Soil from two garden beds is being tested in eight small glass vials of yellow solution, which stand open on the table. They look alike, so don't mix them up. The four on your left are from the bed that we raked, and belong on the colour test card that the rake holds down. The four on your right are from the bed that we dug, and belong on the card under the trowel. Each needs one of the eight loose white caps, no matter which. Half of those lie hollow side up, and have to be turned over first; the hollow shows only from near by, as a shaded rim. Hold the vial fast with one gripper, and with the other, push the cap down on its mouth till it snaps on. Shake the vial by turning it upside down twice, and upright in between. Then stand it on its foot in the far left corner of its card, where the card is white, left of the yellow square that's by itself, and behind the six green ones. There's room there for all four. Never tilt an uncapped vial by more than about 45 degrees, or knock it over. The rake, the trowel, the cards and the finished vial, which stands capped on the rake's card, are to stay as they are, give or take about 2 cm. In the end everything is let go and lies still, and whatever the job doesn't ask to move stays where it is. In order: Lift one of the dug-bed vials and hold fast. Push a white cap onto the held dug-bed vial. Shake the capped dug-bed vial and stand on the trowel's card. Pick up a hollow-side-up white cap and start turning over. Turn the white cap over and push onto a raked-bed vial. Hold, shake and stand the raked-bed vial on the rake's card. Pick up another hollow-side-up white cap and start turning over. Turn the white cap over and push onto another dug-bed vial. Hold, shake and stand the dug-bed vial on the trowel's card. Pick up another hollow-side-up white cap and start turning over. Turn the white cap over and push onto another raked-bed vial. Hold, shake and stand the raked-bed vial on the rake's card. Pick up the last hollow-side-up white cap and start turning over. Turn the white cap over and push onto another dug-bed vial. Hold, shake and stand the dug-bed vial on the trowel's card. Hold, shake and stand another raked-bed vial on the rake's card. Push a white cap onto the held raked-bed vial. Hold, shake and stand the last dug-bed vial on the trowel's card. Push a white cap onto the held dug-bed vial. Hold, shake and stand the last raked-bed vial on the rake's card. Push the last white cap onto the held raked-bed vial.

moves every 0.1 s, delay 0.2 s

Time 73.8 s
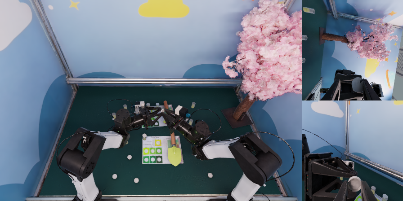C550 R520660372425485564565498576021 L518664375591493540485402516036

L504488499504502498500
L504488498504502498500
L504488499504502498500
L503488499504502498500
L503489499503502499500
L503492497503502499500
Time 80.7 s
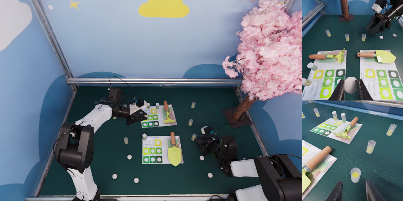C550 R569706362455546576586499551037 L501680375587547510511500401021

R500497500 L502500496
L503500497
L503500498
L502499499
hold
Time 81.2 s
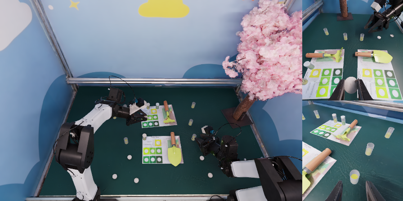C550 R569704363455545578586497551037 L502680373587548508511497401021

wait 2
R498498509506500501500
R496495518512501502500
R494508520509501502500
R493516519506501502500
R492515515504500502500
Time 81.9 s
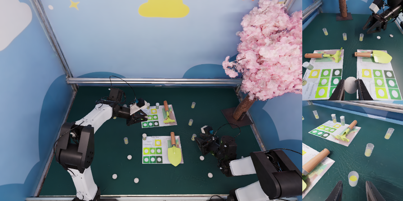C550 R569707365456543579586496551037 L502680373587548508510497401021

R492514514503500502500
R494509512502500502500
R494509509500500501500
R496504507
R496502505
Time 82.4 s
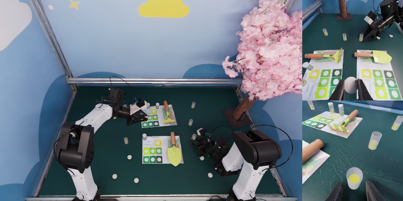C550 R567717367456545577586497551037 L502680373587548507510497401021

R498501504
R498501504
R498501503
R498502503
R498501503
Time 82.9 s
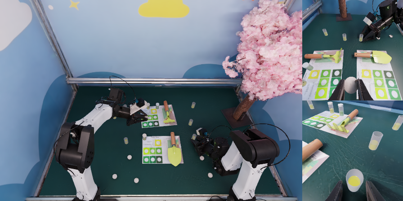C550 R567717368456545577586496551037 L502680373587548507510496401021

R498501502
hold
hold
hold
hold
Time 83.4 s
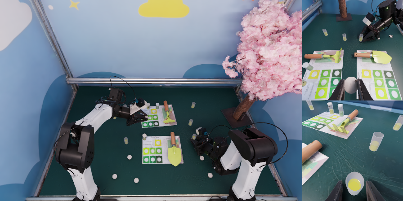C550 R566718368455545578586497551037 L502680373587548507510496401021

R500500500500500500471
R500500500500500500471
R500500500500500500485
R500500500500500500491
R500500500500500500491
